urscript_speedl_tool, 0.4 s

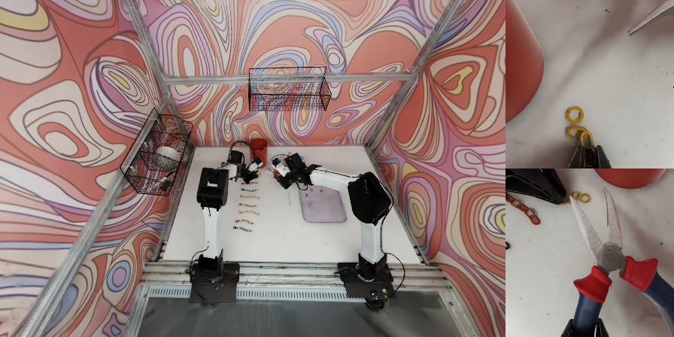R 111 812 574, -42 80 43, 70 -1 72, 16. L -17 866 646, 62 71 33, 48 -1 -87, 8. Camera 880, -3 78 63, 100 4 0

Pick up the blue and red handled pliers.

speedl(in_tool([-0.099, 0.023, -0.083, -0.14, -0.06, 0.22]), a=5) # right
rq_move(252) # right
speedl(in_tool([0.000, 0.000, 0.000, 0.00, 0.00, 0.00]), a=5) # left
rq_move(180) # left
